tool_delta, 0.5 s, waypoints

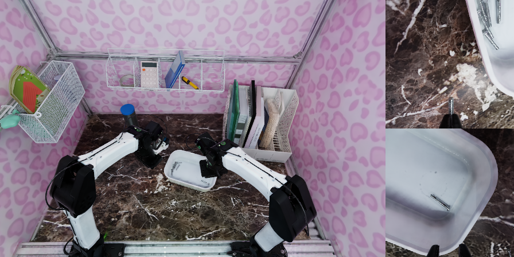R 83 755 383, -4 98 20, 99 1 16, 18. L -172 776 432, 6 99 9, 79 0 -61, 3. Camera 876, 1 77 64, 100 -1 0

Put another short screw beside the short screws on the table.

R581397536493509545501 L398393534495508524497
